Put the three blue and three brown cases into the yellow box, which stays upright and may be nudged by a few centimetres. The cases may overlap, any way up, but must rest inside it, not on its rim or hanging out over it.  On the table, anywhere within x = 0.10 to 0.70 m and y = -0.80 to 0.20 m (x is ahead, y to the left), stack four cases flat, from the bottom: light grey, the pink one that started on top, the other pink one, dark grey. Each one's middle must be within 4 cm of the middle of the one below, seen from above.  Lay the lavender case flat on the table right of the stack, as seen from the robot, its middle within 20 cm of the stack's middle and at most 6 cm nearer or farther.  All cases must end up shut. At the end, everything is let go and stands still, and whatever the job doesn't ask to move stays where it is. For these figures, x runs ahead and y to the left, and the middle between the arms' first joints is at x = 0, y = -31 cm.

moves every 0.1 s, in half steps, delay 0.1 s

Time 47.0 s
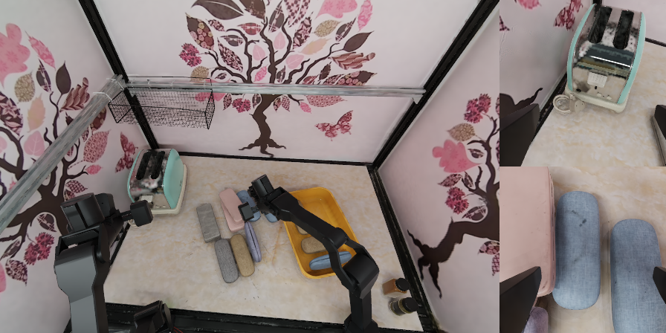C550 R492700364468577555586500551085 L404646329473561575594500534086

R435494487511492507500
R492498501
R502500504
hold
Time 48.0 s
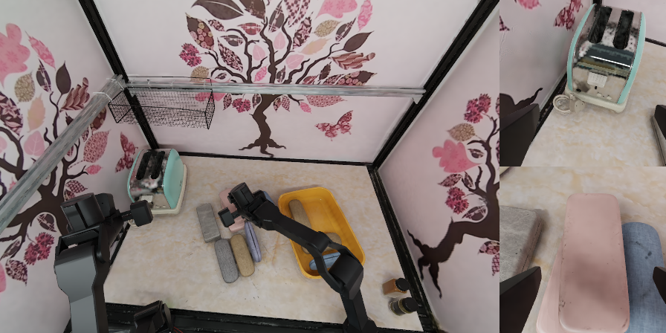C550 R484701364464574557584500554085 L404646329473561575594500534086

R489520513500502500500
R491518515
R489520515
R491522513
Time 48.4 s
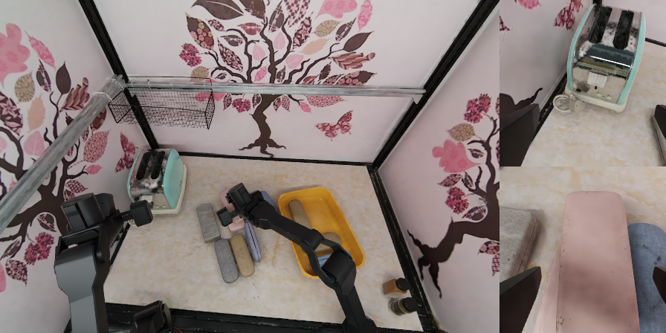C550 R482705366464574558585500553085 L404646329473561575594500534086

R493524509500502500500
R496524504
R498522502
R500518500
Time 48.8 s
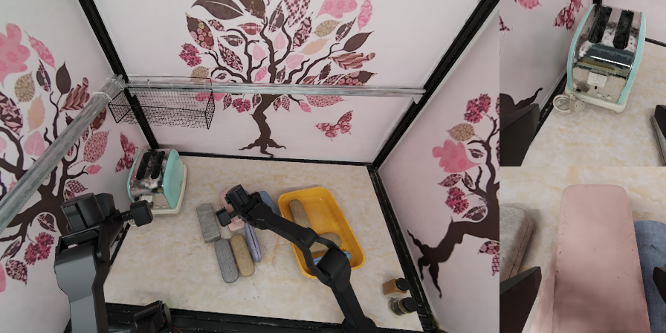C550 R481709368465573558585500552085 L404646329473561575594500534086

R500516500
R500518500
R500514500
R500514500
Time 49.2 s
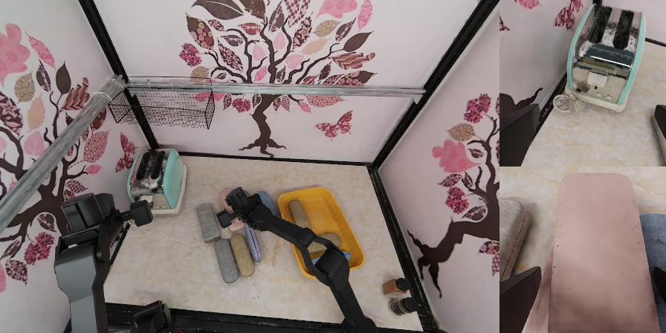C550 R481713368465574558585500552085 L404646329473561575594500534086

R500514500
R500512500
R500506500498500500465
R500504500498500500465
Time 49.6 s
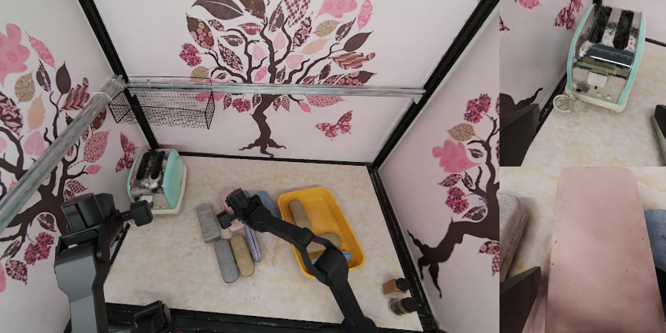C550 R481714368465573558585500552071 L404646329473561575594500534086

R500502498500500500479
R500502498500500500485
R502502500500500500485
R500502500500500500485
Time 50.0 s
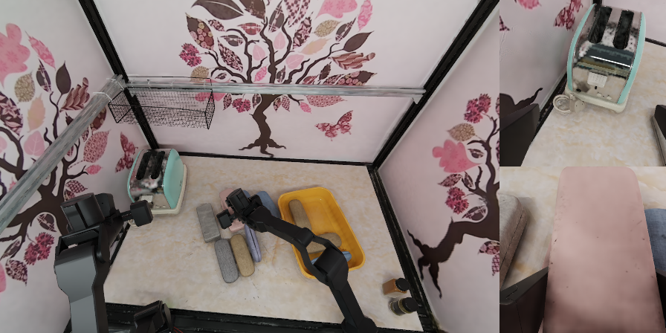C550 R481714368465573558585500552066 L404646329473561575594500534086

R502492498
R500478498
R500470500
R500464502
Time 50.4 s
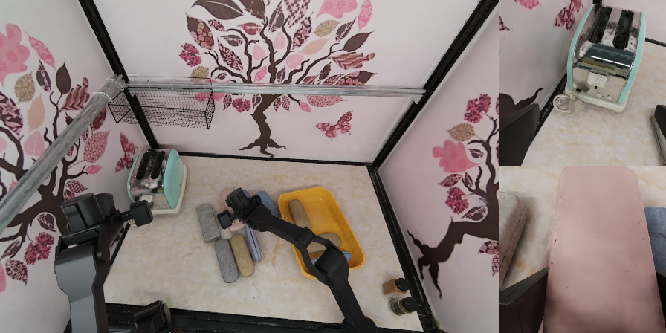C550 R481712367465574557585500552066 L404646329473561575594500534086

R500474502
R500488502
R498494500
R498494500
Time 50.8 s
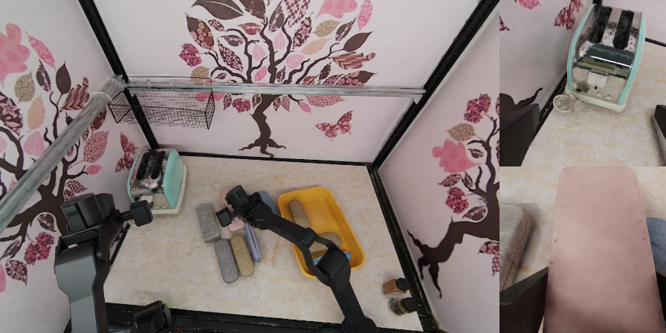C550 R481709367465574558585500552066 L404646329473561575594500534086

R498496500
R498496502
R500496502
R498494500
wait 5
R483500493
R440500475498502500490
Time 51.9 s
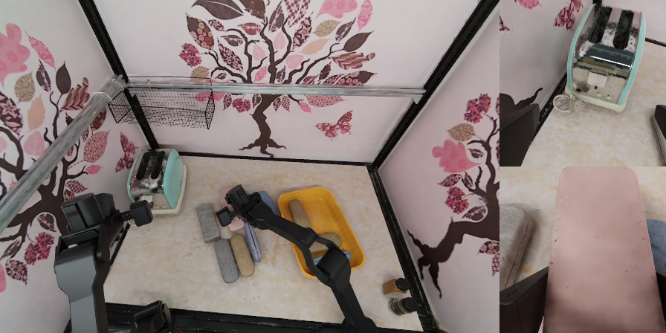C550 R480709368465574558585500552066 L404646329473561575594500534086

R394504448
R374506428498504500490
R386506423
R425504444500504500490
